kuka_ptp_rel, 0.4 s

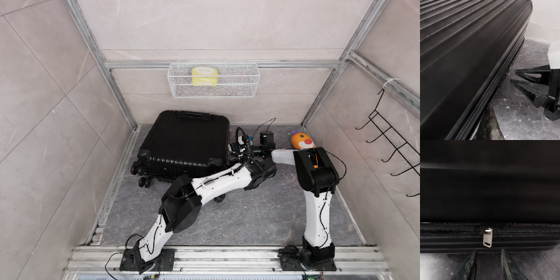R joints 11 129 77 16 -65 -33, 463 -59 91, 16 95 -25, 99 -17 -2, 29. L joints -60 126 110 -61 -58 -75, 352 -27 172, 78 32 -53, 37 -93 -2, 0. Camera -48 63 802, 64 0 -77, 0 -100 0

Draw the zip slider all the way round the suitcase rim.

R: PTP_REL {A1 1.21, A2 0.29, A3 0.64, A4 1.15, A5 1.00, A6 1.69}
R: GRIP(29.6)
L: PTP_REL {A1 0.00, A2 0.00, A3 0.00, A4 0.00, A5 0.08, A6 -0.01}
